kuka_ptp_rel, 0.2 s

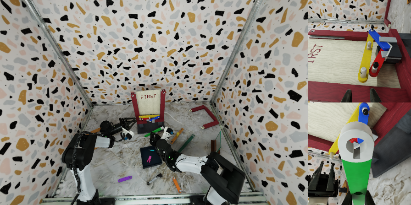R joints 48 96 39 40 23 71, 348 -11 147, 88 40 -27, -4 -50 -86, 16. L joints -6 118 51 73 57 82, 442 114 175, 44 -89 7, -2 -8 -100, 23. Camera -43 -27 865, 68 0 -73, -2 -100 -2

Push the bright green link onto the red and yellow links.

R: PTP_REL {A1 -0.22, A2 -0.15, A3 -0.16, A4 0.01, A5 -0.55, A6 0.10}
R: GRIP(1.5)
L: PTP_REL {A1 0.03, A2 0.40, A3 -0.07, A4 1.19, A5 0.16, A6 -0.81}
L: GRIP(22.5)
